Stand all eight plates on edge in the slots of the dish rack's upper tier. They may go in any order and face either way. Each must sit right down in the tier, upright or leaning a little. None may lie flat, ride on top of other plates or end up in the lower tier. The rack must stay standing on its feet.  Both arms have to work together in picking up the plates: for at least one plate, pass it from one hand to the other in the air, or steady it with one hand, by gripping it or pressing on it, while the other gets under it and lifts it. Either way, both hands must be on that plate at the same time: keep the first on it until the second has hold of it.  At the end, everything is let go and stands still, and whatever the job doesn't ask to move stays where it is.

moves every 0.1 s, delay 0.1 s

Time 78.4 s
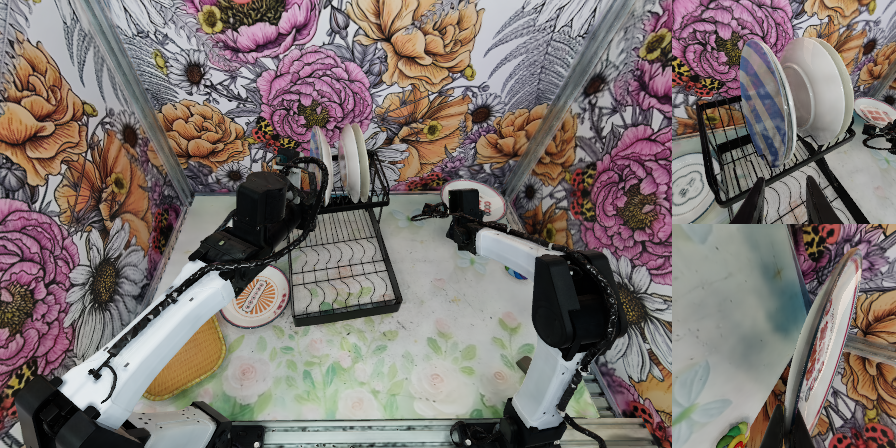C550 R593666392544557569530418549005 L484610363534531589594490467029

R499503501
R499503501
R499503501
R499503501
R499503500
R499503500
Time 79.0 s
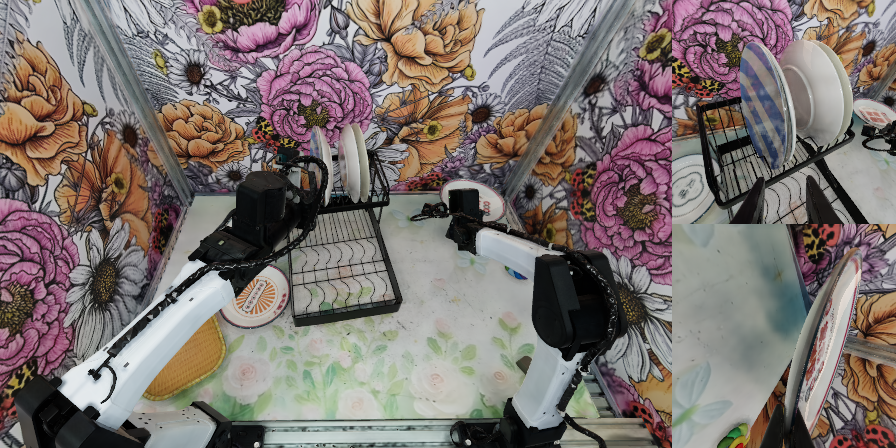C550 R593667392543558570530418549005 L484610363534531589594490467029

R499502500
R500502500
R500502500
R491496496499500507496 L488513491495495505500
R482489492498499515496 L476526482490491509500
R465469490500497527496 L464546468482486516513
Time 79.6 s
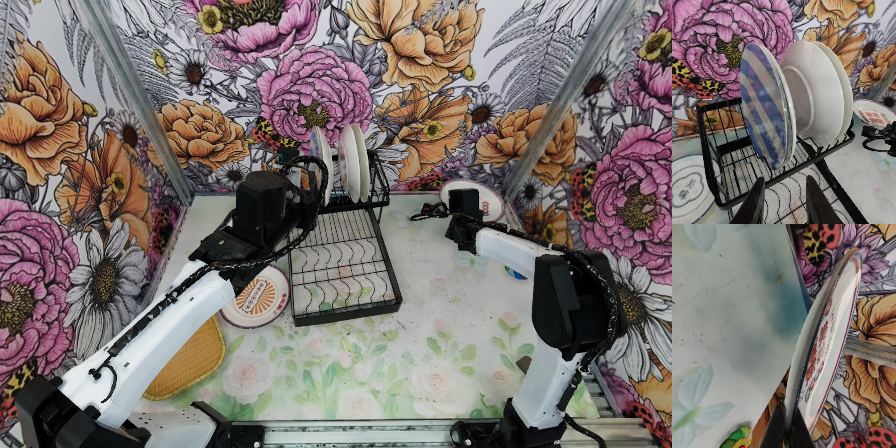C550 R591668391540560569534420550005 L482611363532532589595491469029

R450444489504496537496 L456562455476484522513
R438415491509495543496 L452574446472483525506
R432401490511495547496 L448581443469483528500
R432401486509494547496 L444583441468483529500
R434410481505492546496 L441580440469483529500
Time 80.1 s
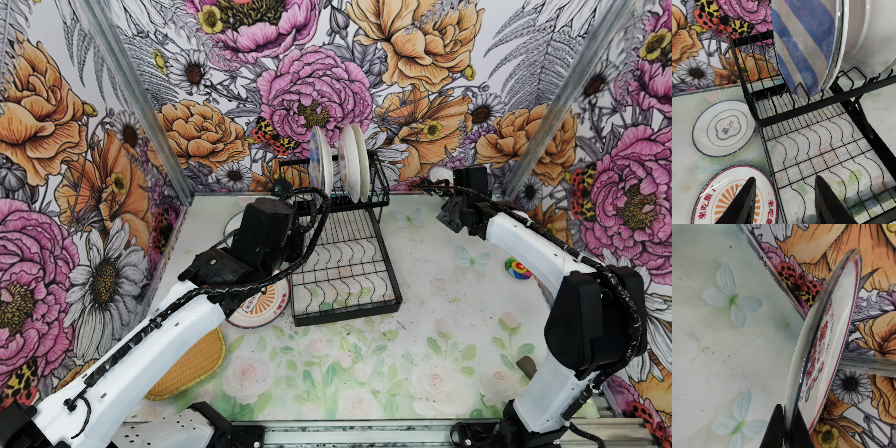C550 R572643390507564577566439545005 L470630347508560580598509484042

R435419476501491545496 L438576437470483531500
R435422474499489545496 L437572435471483532500
R435419471498488545496 L437568433471484534500
R435413469499487546496 L435565432471485536500
R439410468499487544496 L437559433471487537500
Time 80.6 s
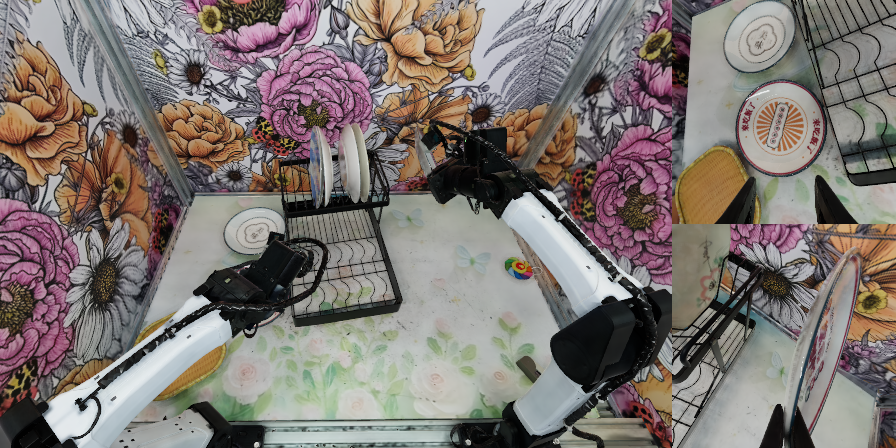C550 R550616386469555578585478548005 L454656328475579555593535492042

R442412467498487543496 L439555434471488538500
R448418468497487539496 L445546439473490535500
R453426471495486536496 L448537444476492532500
R458446484498487528496 L454527453481493527500
R461463495502488521496 L459522460484495524500
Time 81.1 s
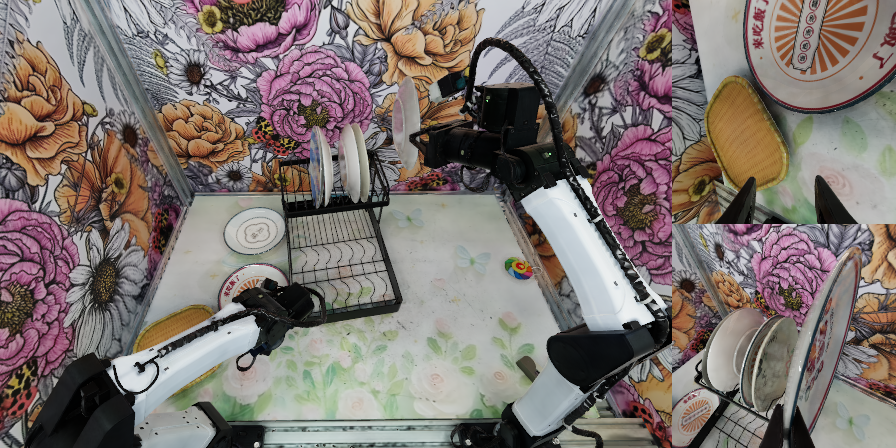C550 R534583377441531575581517557005 L441676311446579528580559487042

R467495504502491513496 L465514468487497520500
R472512510503493509496 L468509473489498518500
R478523512503494506496 L473502479492499515500
R482525509503495504496 L476498482493500513500
R485509503506495504496 L478495484493500512500
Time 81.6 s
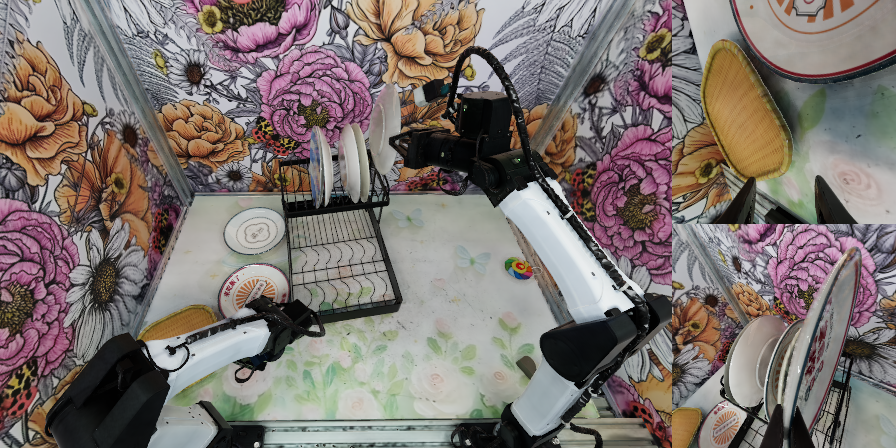C550 R526595381436532570577529557005 L437682306439577521576564485042

R486495499508495504496 L478494484493501512500
R488481496510495504496 L478494483493501513500
R491474494511495504496 L478494483493501513500
R493474494510495504496 L480494484493501512500
R493476493509495503496 L484493487494500509500
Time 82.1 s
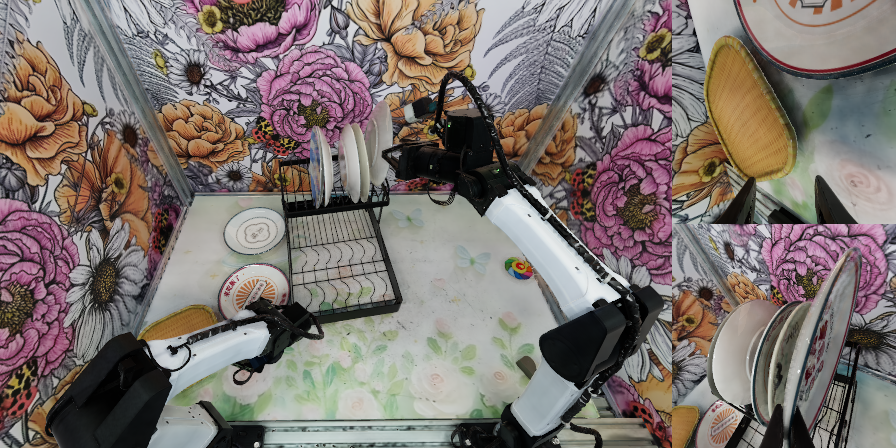C550 R524602383436533569577531556005 L435682305437574521573567485042

R494478492508495502496 L488494489495500507500
R494478492508495502496 L492496491495500505500
R494479493508496502496 L495497494496500503500
R495482493507496502496 L497499496
R497485493505497501496
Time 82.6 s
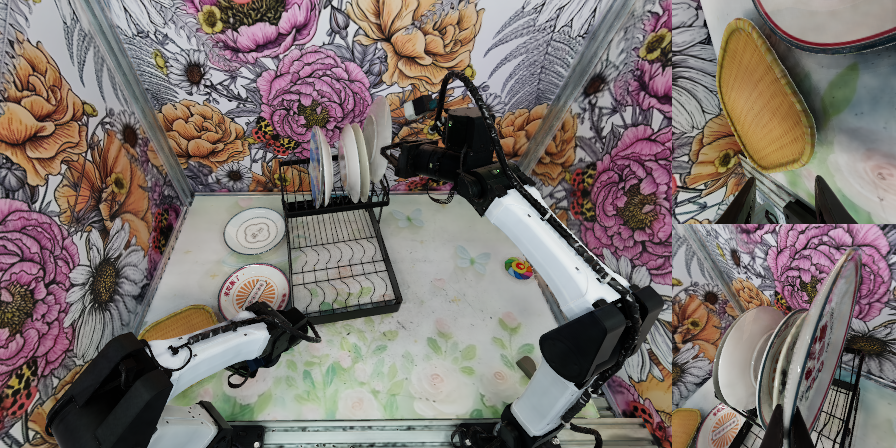C550 R522599383433528569575530560005 L431680302431570518568571481042

R500491495503498500496
R501498499
R501503502
R501505503
R501505503
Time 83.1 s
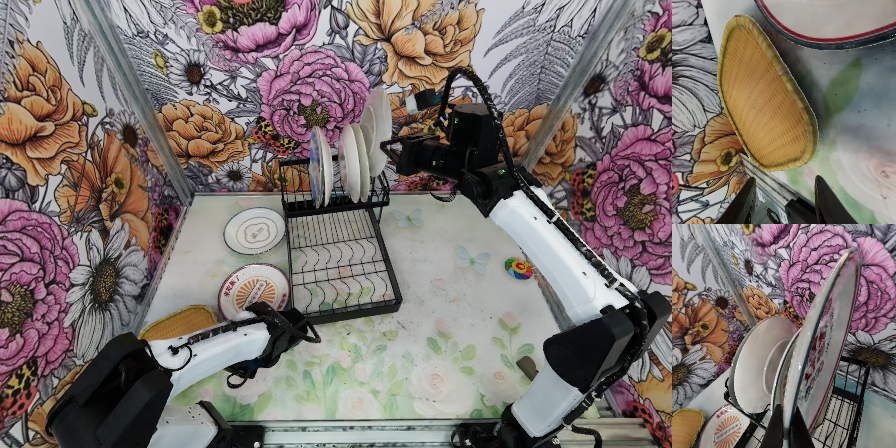C550 R522595381432525569573528563005 L431680302431570518568571481042

R501505503
R501505503
R501505502
R501504502
R501504502
R501504502
R500503502
R500502502
R500501503
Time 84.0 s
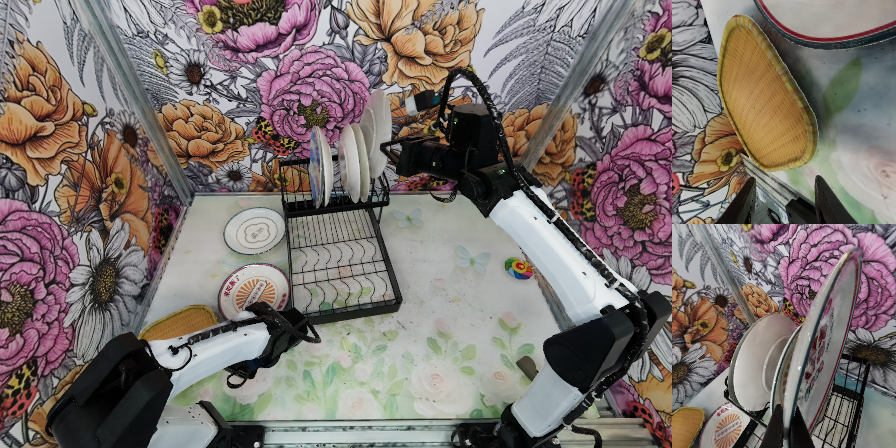C550 R522596381432526568573528562005 L431680302431570518568571481042

R500501503
R500501502
R500502501
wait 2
R498504503504500501496 L501504500
R498506506508501503496 L501507500
R498519508507501502496 L501514501501499500500
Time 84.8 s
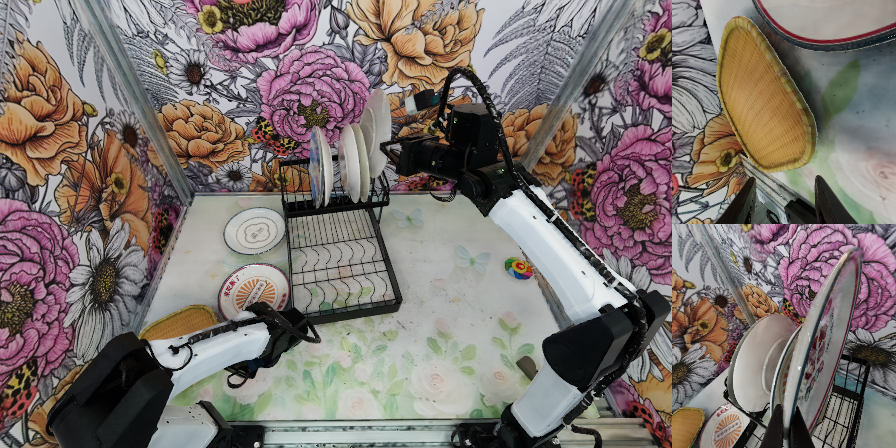C550 R522596381432525569573528563005 L431681302431570518568571481042

R499528506506501501496 L501518501
R499524502506501499496 L500521503
R498518500508500499496 L499522505503498498500
R498514498508500496496 L497519507504498497500
R498514496508500492496 L494516508503499498500
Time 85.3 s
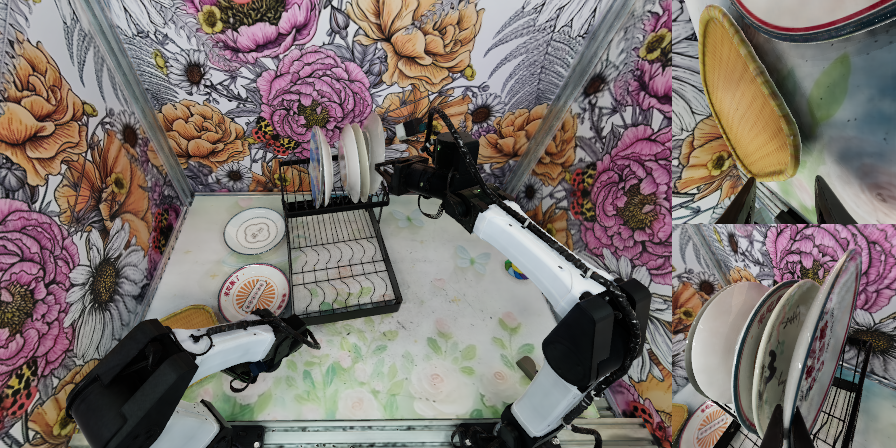C550 R521614385433528569574526562005 L430689301430570516567571481042

R498511495507500492496 L491511509503500498500
R499508496506500493496 L489508510503501499500
R500503496505500496496 L488504510503501500500
R501499497504500498496 L488500512504502501500
R501499497503500499514 L490497512504502500500
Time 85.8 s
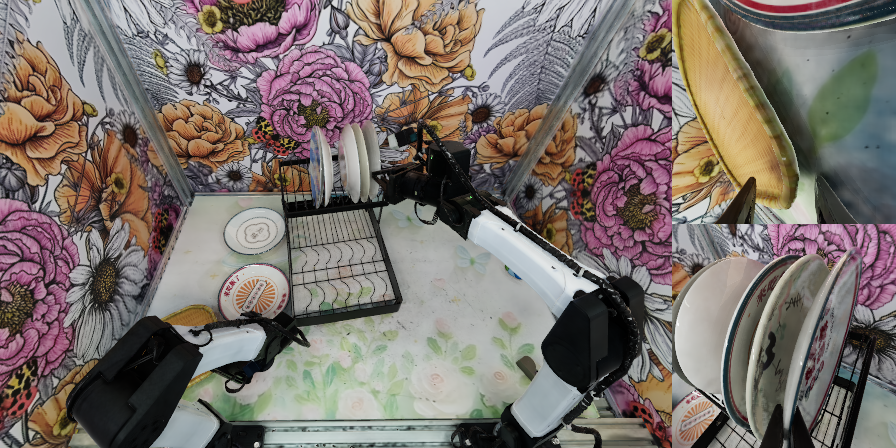C550 R520618384434531569575519563005 L425693302431571514569570481042

R501498497503501499511 L492497510504502500500
R501500496502501499508 L496497509504502500460
R502510494497501498500 L498497508504502501460
R510514483494500498500 L498496507504502501481
R517516474492499497500 L499497506503501500488
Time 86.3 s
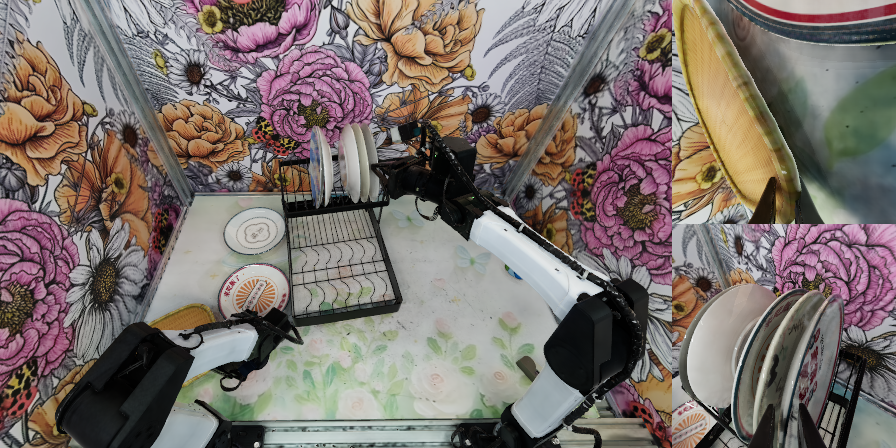C550 R520612384434523572575514564016 L423693303431571515569570481013

R524512469492499497515 L500497506504501500488
R528504468494499498515 L501497506504500500488
R526506475494500498508 L498487501502500504490
R521513482493500498500 L494477497501499508490
R510521491491499498500 L496463498500499510490
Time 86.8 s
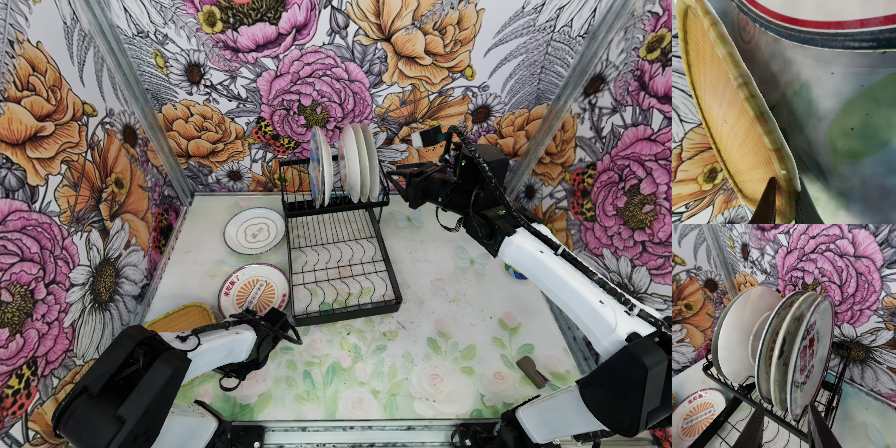C550 R529605373435520573576511564030 L423692303431570516568571482012

R505529496489499498500 L498454499499498512490
R503530499489499497500 L503448504500499511490
R503529499489499497500 L505446508501499511490
R503527500490499498500 L504449508501500511490
R503526500490499498500 L502454508501500511490
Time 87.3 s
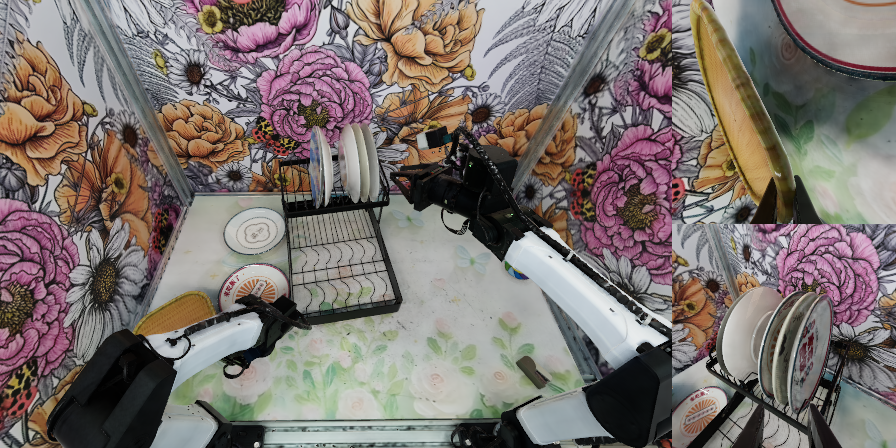C550 R530606372435522572576512564030 L428677308429568518566573485011

R502523500491499498500 L499464505500501511490
R500518500493499499500 L497471504500501511490
R499513501496500499500 L495478502500501510490
R499509502 L494483501500501510490
R500506503 L493485500500501509490
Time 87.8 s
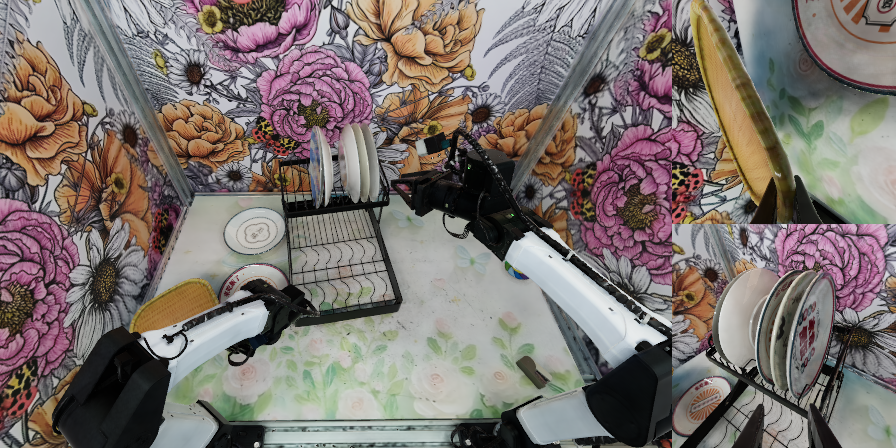C550 R531611371434528570575515564030 L430671310427566518565575486011

R500502502 L494486501500502509490
L498477505501502502490
L503469508503502495490
L510458517511502482490
L514452521516502470490
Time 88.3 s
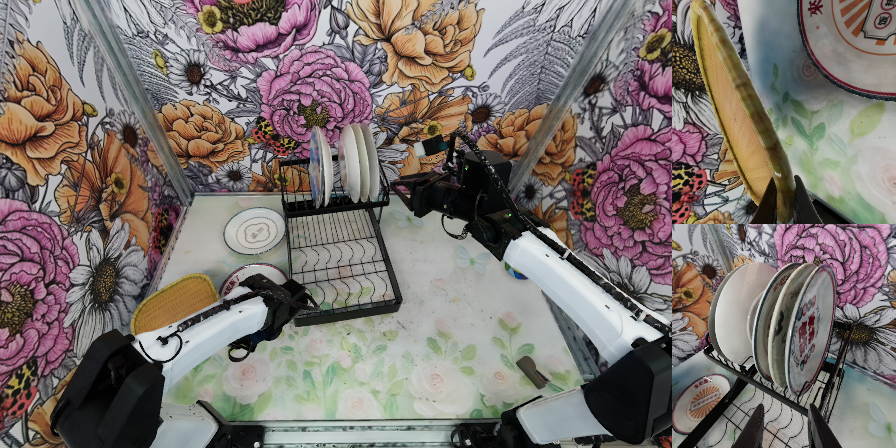C550 R530612371435529570575516564030 L432665313432569523569571490011

L518446523520503462490
L523443527522506458490
L528438531525509457490
R500498500 L533432536529512455490
L533426537533514457490
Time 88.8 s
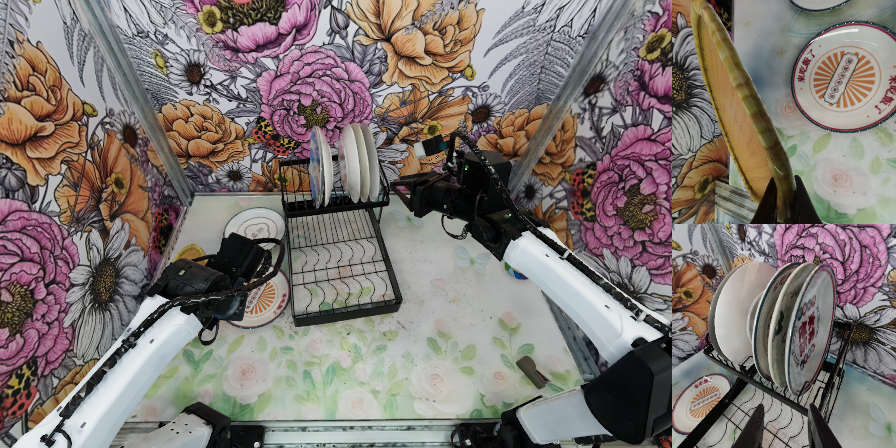C550 R530612371435529570575516564030 L435645320466584542594535506011

L533419538537515459490
R500498500 L530418536537516465490
R500498500 L529416535538516469490
R500498500 L525421532535516475490
L521425529534515479490
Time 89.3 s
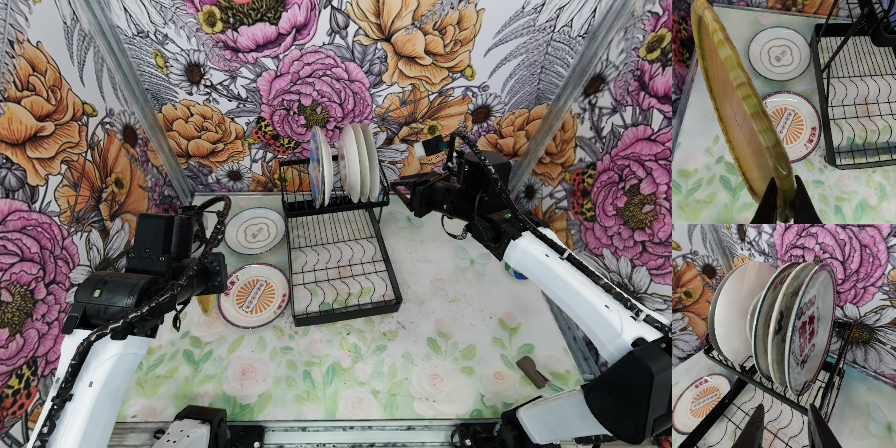C550 R530612371435529570575516564030 L439626327502575566599491507011

R500498500 L517433525530512485490
R500498500 L514439521528510490490
L514445517525510494490
L512449515523508496490
L511451514522508497490
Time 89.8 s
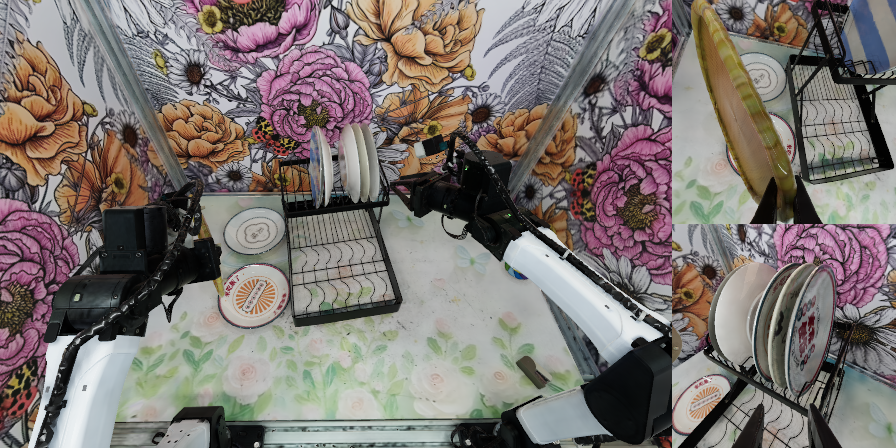C550 R530612371435529570575516564030 L440619331515566573597476502011

L510452514522507498490
L510453514522507498490
L509453514522507498490
L508456513520506499490
L506463513517505499490
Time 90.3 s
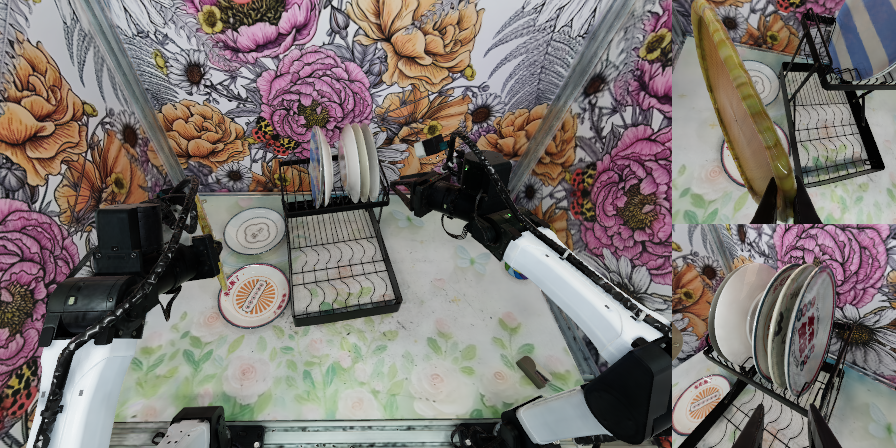C550 R530612371435528570575516564030 L442613332519560578596474497011

L504474512513503500490
L502485511509502500490
L500491508506500501490
L499494506504500501490
L499498504
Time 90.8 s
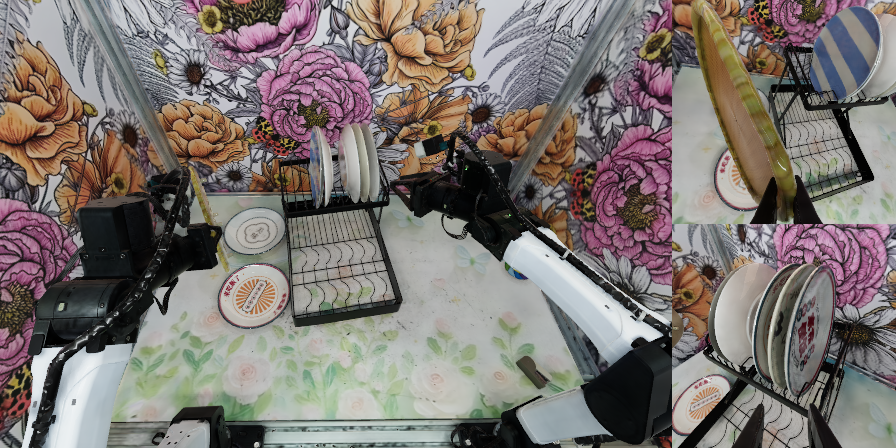C550 R530612371435528570575516564030 L443607334522551583596474491011

L499501502
L499503501
L499504501
L499504500
L499504500
L499504500
L499504500
L499504500
L499503500
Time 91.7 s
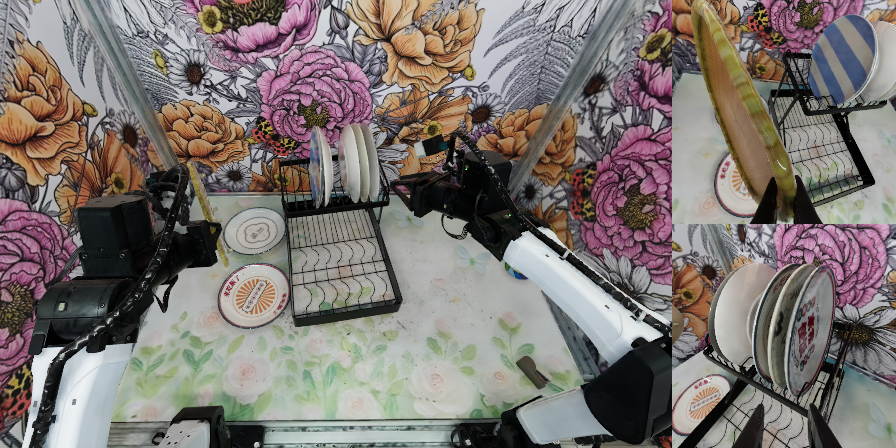C550 R530612371435528570575516564030 L443606335521550584596474491011

L500503500
hold
hold
hold
hold
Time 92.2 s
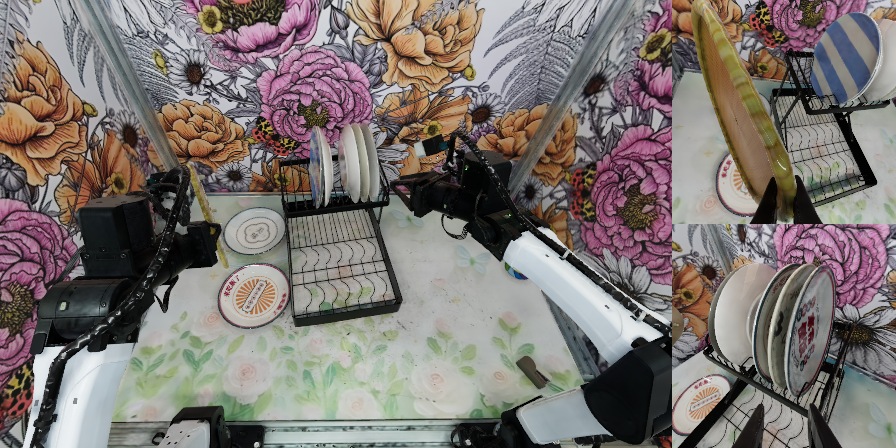C550 R530612371435528570575516564030 L442607335521551584596475491011

hold
R497509494499498493516
R494520487499497486516 L500500500
R476533479499493477509
R458541472499489471500
R442547467500485467500
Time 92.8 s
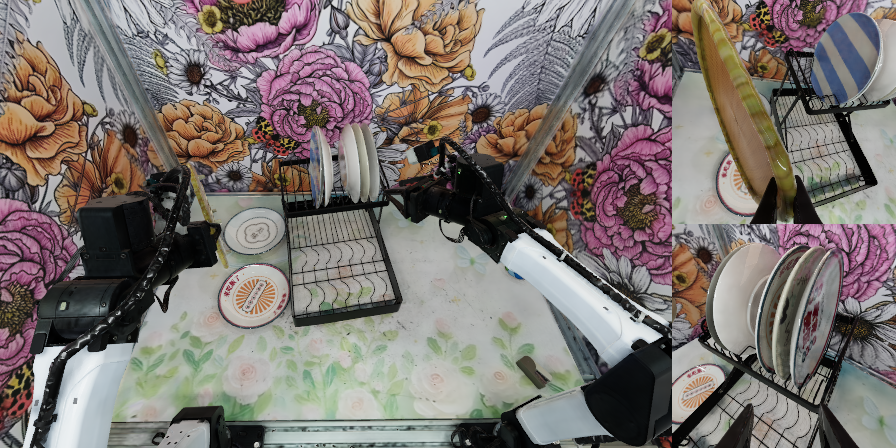C550 R527617368436536568575507566045 L442607335521551584596475491011

R438549470501483465500
R438550475503484465500 L506486511508503501490
R440550475504484465500 L513472522515505502490
R443551473505484466500 L526454536525510504490
R444552471506484467500 L535440546533512505490
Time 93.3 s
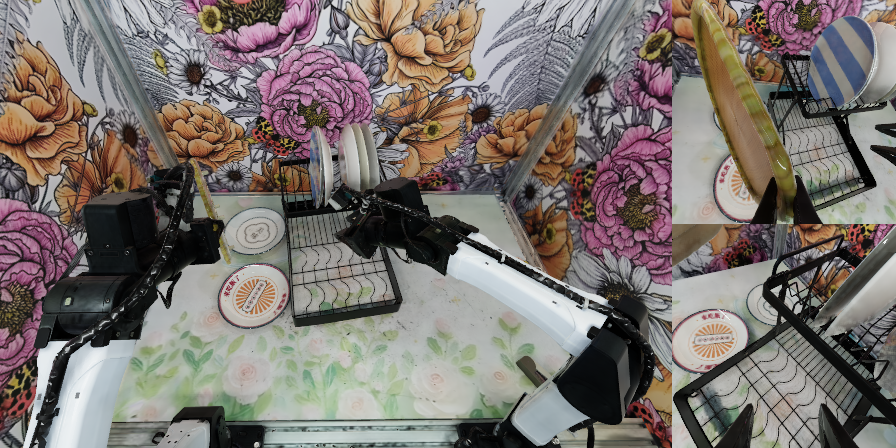C550 R495635353440560552550478584045 L446604339524546585596476485011

R447554469508484468500 L543433549538513505490
R450556467508483468500 L547428549540513504490
R451556465510482467500 L548429543540511503490
R452554465512482468500 L546430537539509501490
R454551464513482470500 L539446531532506499490
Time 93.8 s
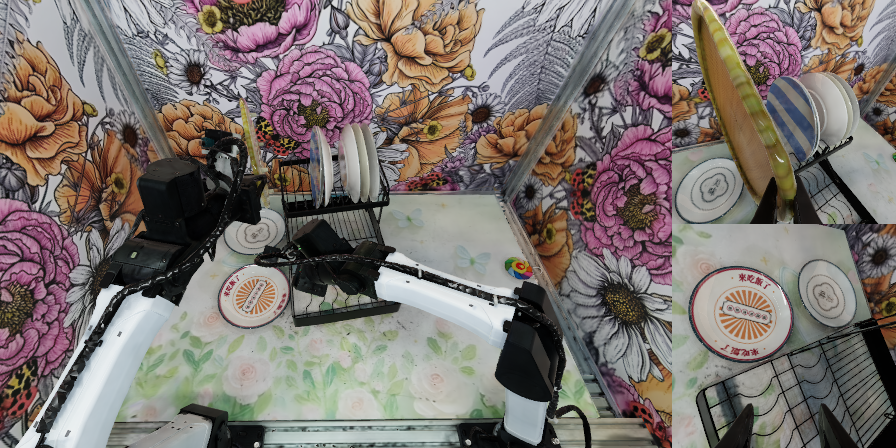C550 R470655338451574546517457589045 L467592358541519589591490460011

R457549464514483471500 L531459527527505498490
R463544469513485475500 L518480522520502498490
R468541474513487478500 L510499518515500498490
R477537481510490482500 L505513514510499499490
R481535486509492485500 L505518513507499500490
